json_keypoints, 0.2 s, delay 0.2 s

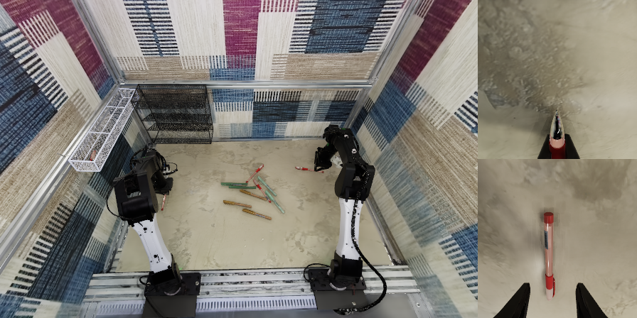R 499 -354 55, 7 14 -99, -97 23 -4, 41. L 385 409 20, 2 -1 -100, -1 -100 1, 9. Camera -119 58 888, 63 -1 -78, -3 -100 -1
{"right": {"points": [490.7, -370.5, 173.8, 528.8, -360.6, 56.5, 469.5, -346.8, 54.2]}, "left": {"points": [382.7, 409.4, 140.0, 384.8, 394.0, 20.1, 385.0, 423.3, 19.9]}}

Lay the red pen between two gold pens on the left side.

{"right": {"points": [491.2, -370.7, 170.4, 529.4, -360.5, 52.9, 468.8, -346.5, 50.9]}, "left": {"points": [382.7, 409.3, 140.0, 384.8, 398.6, 20.1, 385.0, 418.6, 20.0]}}
